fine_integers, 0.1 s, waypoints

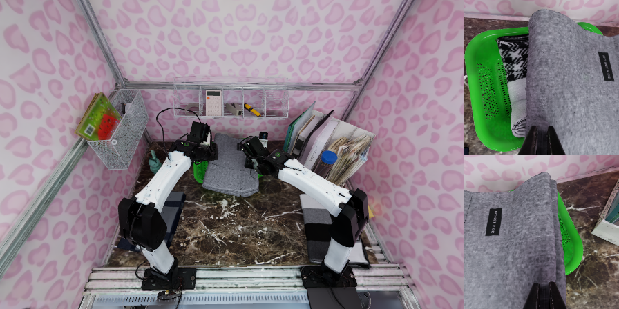R 401 -44 238, 72 0 -69, -14 -98 -14, 9. L 431 144 240, 59 -25 -77, -10 -97 24, 9. Camera -122 60 882, 65 0 -76, -1 -100 -1
40082,-4370,23780,-28066,2820,-12032,903,43092,14404,23983,27323,-345,9107,916

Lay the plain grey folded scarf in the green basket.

47005,-1584,24147,-27194,2196,-11890,0,49146,15016,24018,27223,-630,9451,0
